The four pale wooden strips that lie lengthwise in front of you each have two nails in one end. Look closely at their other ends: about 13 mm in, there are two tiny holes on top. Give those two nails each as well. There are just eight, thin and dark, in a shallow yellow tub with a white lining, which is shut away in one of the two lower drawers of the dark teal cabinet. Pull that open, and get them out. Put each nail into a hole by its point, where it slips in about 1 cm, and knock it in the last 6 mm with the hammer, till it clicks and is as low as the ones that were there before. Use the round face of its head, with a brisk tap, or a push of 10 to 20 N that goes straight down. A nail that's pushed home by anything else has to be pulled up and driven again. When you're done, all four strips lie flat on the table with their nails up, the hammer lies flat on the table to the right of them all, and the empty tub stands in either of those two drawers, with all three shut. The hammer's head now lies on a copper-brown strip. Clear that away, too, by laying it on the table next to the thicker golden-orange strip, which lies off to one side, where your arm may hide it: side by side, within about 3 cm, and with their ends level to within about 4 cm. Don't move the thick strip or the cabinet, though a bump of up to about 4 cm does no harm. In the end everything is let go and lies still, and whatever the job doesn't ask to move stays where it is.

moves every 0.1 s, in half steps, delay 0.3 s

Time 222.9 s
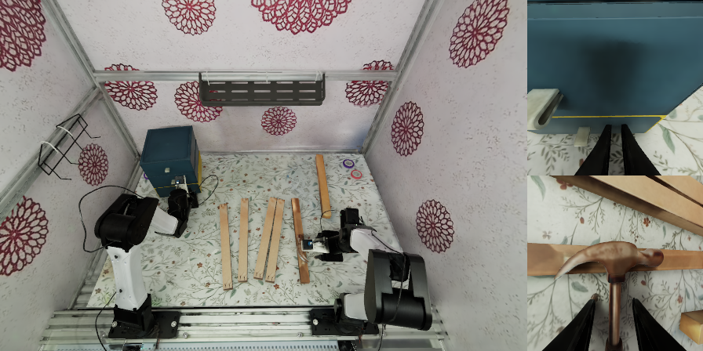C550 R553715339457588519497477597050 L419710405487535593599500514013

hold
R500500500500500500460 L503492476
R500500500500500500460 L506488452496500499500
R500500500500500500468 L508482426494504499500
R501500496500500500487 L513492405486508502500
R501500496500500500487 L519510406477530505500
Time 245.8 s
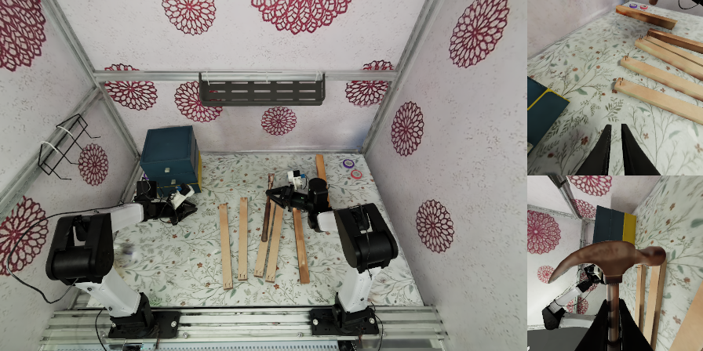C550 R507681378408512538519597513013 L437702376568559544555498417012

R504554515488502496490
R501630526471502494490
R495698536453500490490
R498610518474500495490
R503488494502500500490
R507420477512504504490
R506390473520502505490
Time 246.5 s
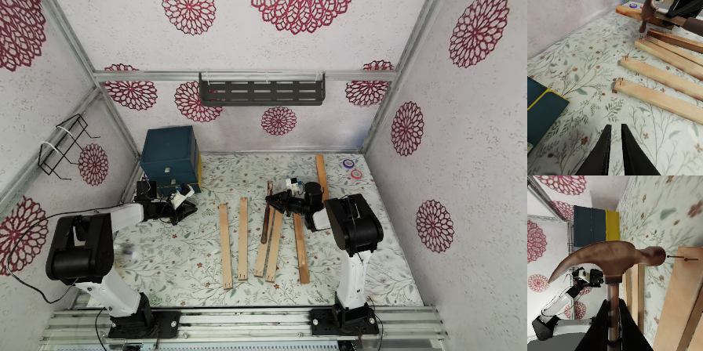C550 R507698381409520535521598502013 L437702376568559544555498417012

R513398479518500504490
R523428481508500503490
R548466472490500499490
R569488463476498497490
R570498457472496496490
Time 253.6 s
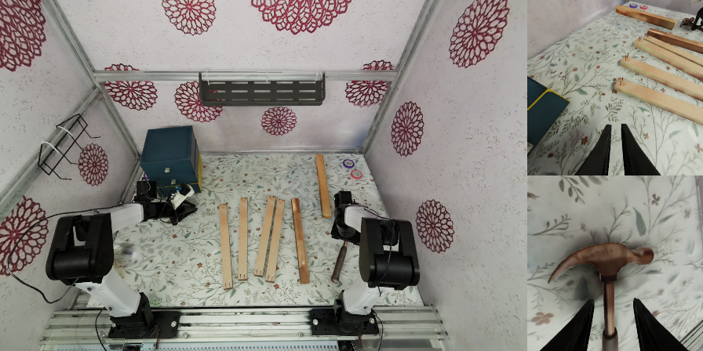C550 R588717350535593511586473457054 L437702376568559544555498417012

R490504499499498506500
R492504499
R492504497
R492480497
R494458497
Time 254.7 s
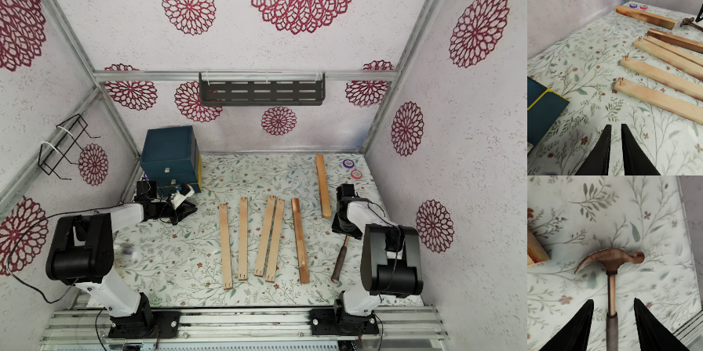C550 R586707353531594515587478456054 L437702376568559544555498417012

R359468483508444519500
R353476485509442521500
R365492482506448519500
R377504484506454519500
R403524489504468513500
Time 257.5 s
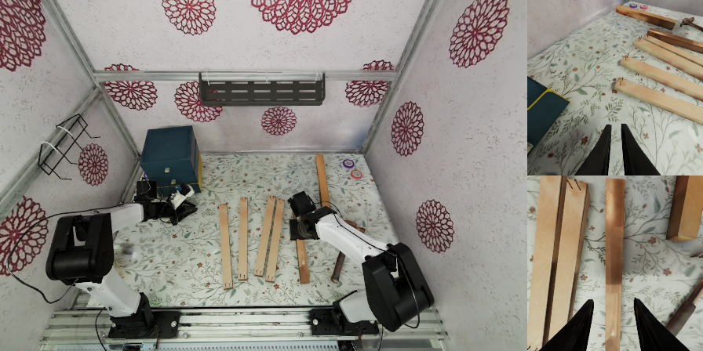C550 R540705350499594534600499505054 L437702376568559544555498417012

R493524519505500505500
R494520517505500505500
R496518514
R499512510
R499510510
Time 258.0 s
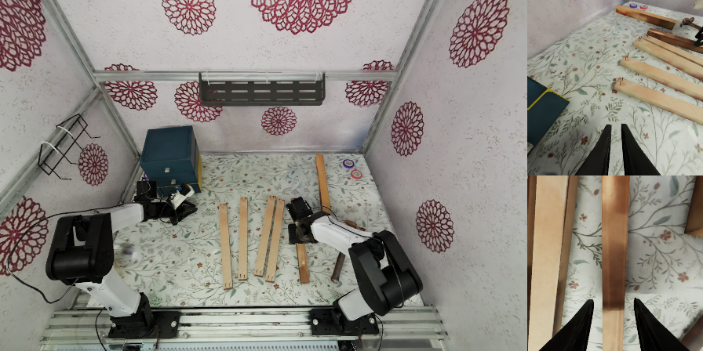C550 R540714350500595532600498505054 L437702376568559544555498417012

R499510508
R499516508
R501518506
R501512506
R501504506
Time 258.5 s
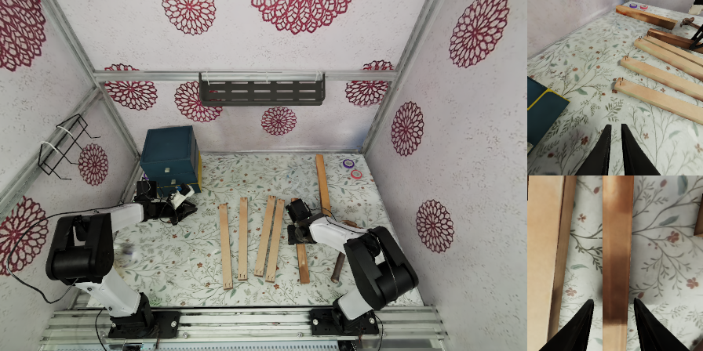C550 R539717351499594533600499505054 L437702376568559544555498417012

R499498506
R499498504
hold
hold
hold
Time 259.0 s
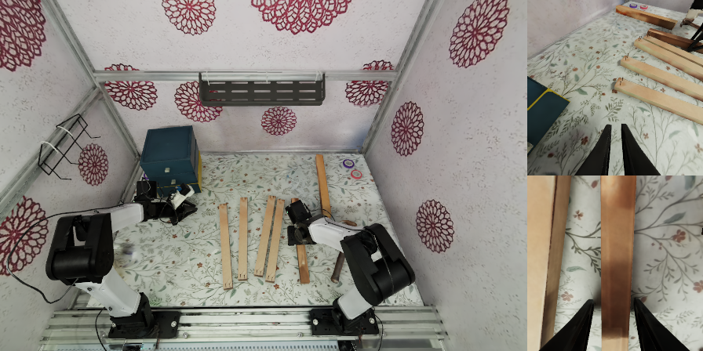C550 R539719352499594533600499505054 L437702376568559544555498417012

hold
hold
hold
hold
hold
hold
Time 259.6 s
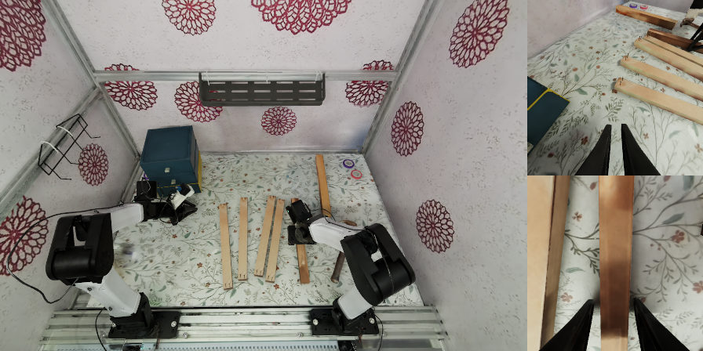C550 R540719352499594533600500505054 L437702376568559544555498417012

R500500502500500500460
R502500502500500500460
R500500502500500500464
R500500500500500500470
R500500500500500498470
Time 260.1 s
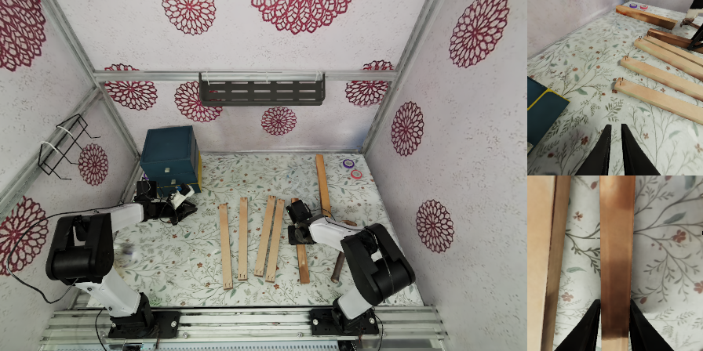C550 R539719352498594533600500505033 L437702376568559544555498417012

R500500500500500498470
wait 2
R502480502
R504458501
R506430503
R507404505
R507398521
R512406528
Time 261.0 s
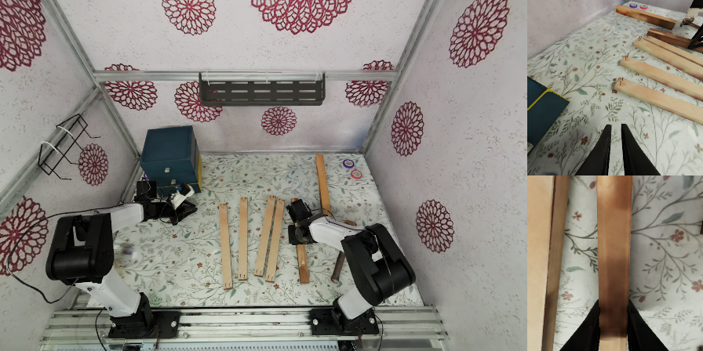C550 R540718351499595532600499505030 L437702376568559544555498417012

R518436545
R520458559498500500490
R515476556
R514488564
R511490570500498502490
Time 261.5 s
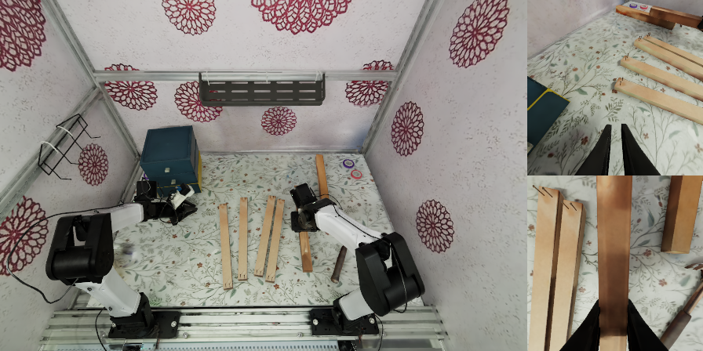C550 R542702358499594534600500503030 L437702376568559544555498417012

R510486578
R511484586
R511484586504498503490
R509484582
R511486582502500502490
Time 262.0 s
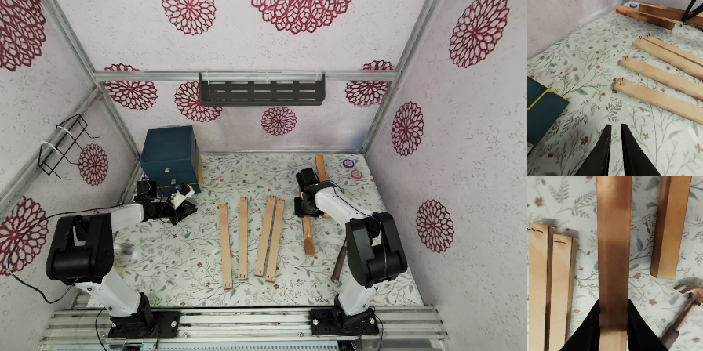C550 R546702372501595532600499500030 L437702376568559544555498417012

R513486582
R512488580
R514488580502500502490
R514488578
R512488574500500502490
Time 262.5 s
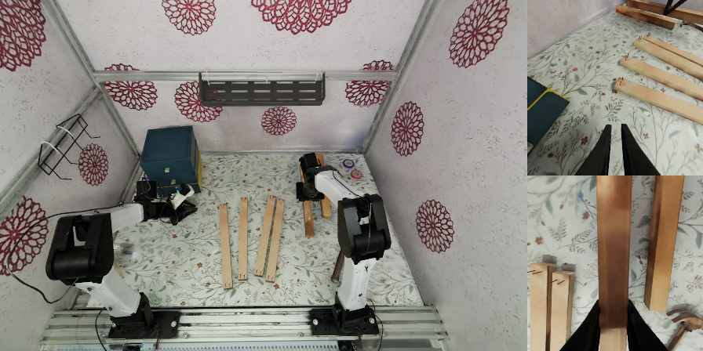C550 R549702389501594533600499499030 L437702376568559544555498417012

R516492577
R517496571498500502490
R514498560
R512506544
R510510530
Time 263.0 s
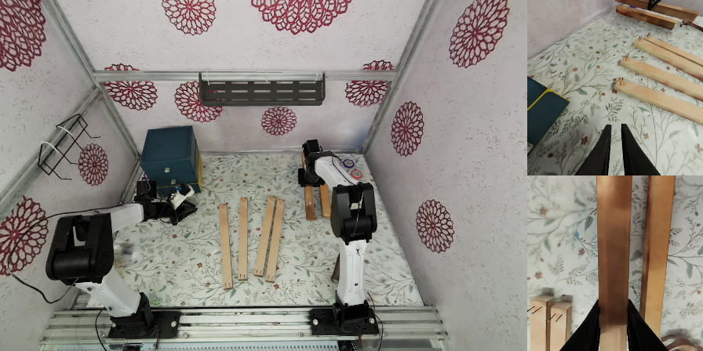C550 R552702406501594534600500497030 L437702376568559544555498417012

R509512525498498502490
R507506521
R506504519
R504500517
R504500517
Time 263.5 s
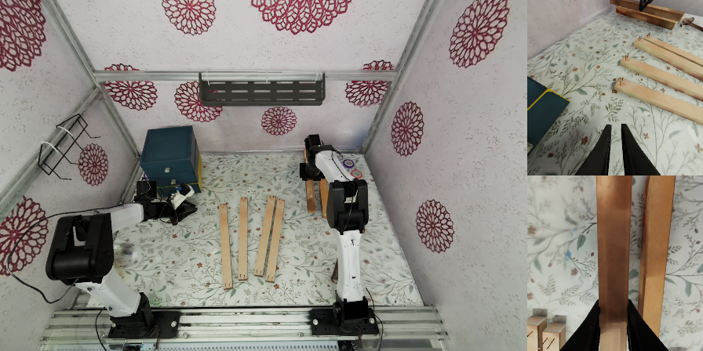C550 R555706415502595532600500497030 L437702376568559544555498417012

R504502519
R506504519
R505504521
R502500516
R500492514
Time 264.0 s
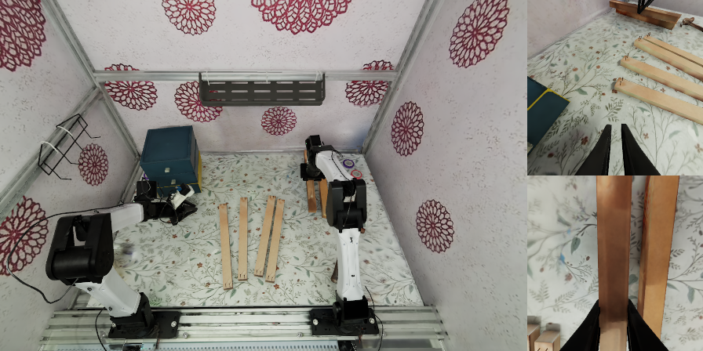C550 R556709417502595531600499497030 L437702376568559544555498417012

R498488514506500501490
R498486514506500501490
R498486514506500503490
R496486514506500503490
R496488512
R499494508
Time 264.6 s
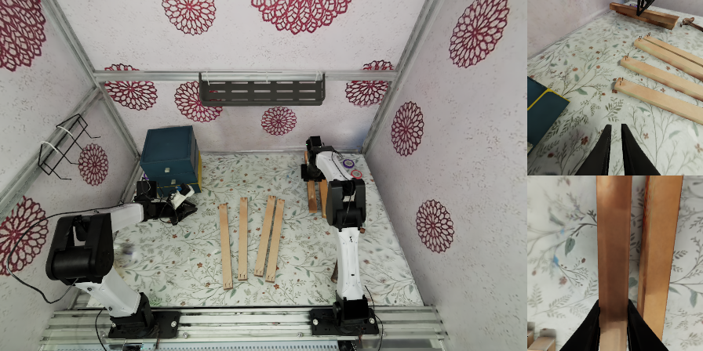C550 R557710417502595530600499497030 L437702376568559544555498417012

R499498504
hold
hold
hold
R510514499
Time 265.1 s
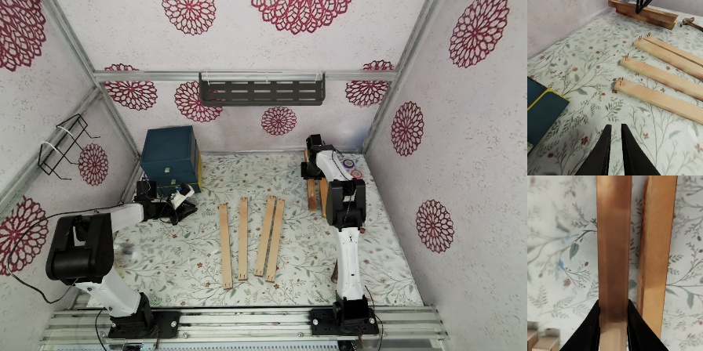C550 R557709419501595532600500497030 L437702376568559544555498417012

R518526498
R517526496
R516534488
R511532489498500498490
R505528491
R503524492
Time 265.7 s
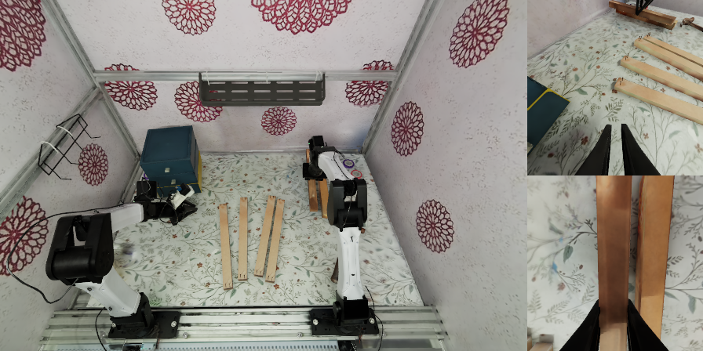C550 R559711419501594533600501495030 L437702376568559544555498417012

R503522494
R503524492
R504528488
R502530488
R501530490
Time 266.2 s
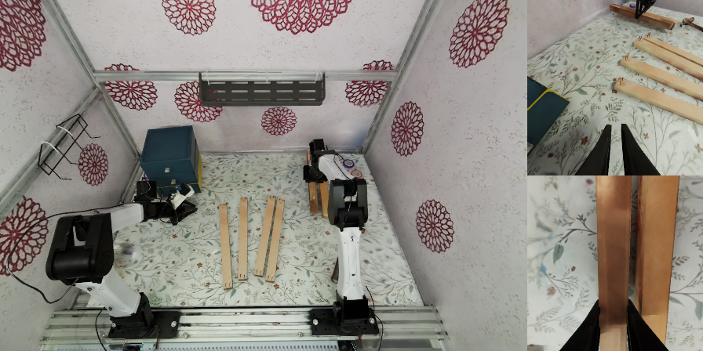C550 R560715419501594534600501495030 L437702376568559544555498417012

R503526490
R501522490
R502520488
R502518486
R502518486
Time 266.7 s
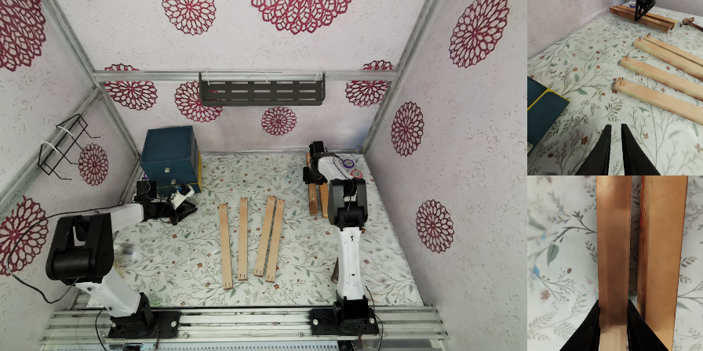C550 R560717419501594535600501495030 L437702376568559544555498417012

R502518484
R502516486
R501508492
R501504494
R501504494
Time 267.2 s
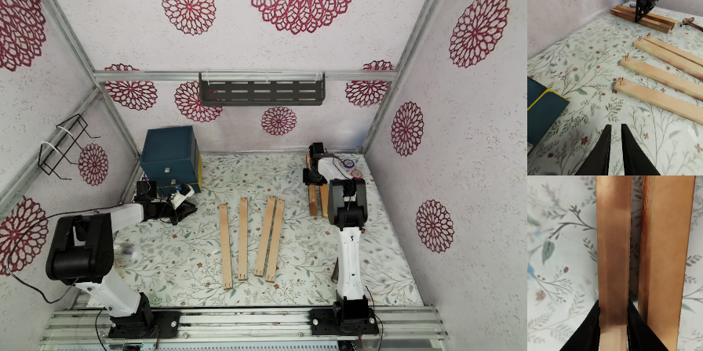C550 R560719419501594534600501495030 L437702376568559544555498417012

R501504494498500500514 L500500500500500500528
R503502494498500500508 L500500500500500500528
R503500494498500500507 L500500500500500500516
R503492496
R503476496
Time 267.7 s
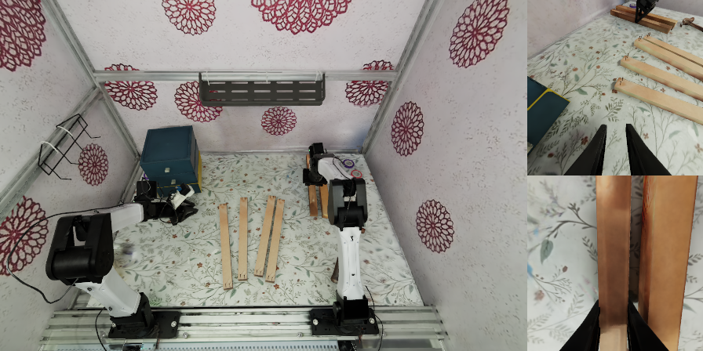C550 R560719418501594533600501496035 L437702376568559544555498417032

R503460496
R503440496
R502422498
R502412502
R502412500
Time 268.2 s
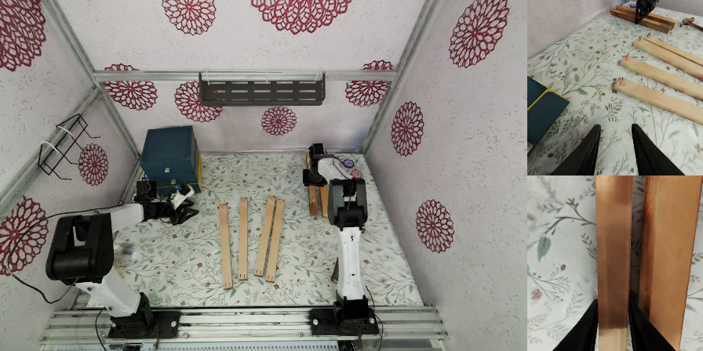C550 R560719418501595532600501496038 L437702376568559544555498417040

R501410492
R502406484
R498394467508502499500
R496380455514500500500
R495394463514500500500
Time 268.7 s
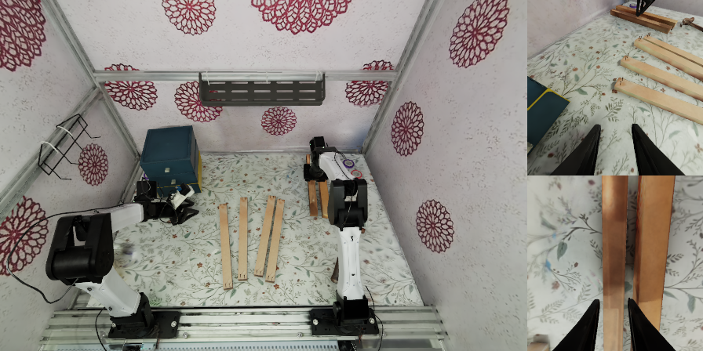C550 R560711418501595531600500496038 L437702376568559544555498417040

R491400464520502499500
R485414458522502499500
R484434450518502498500
R479424461524502501500
R481418477528502502500
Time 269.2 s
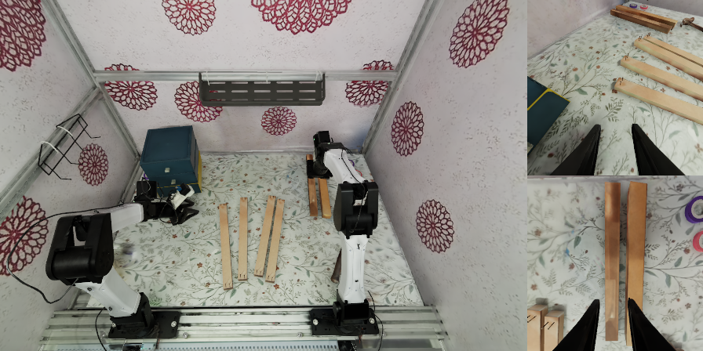C550 R561697410502594535600500496038 L437702376568559544555498417040

R485426480526504501500
R486432482522504501500
R487444488518504502500
R489450490516504502500
R491454491514504502500
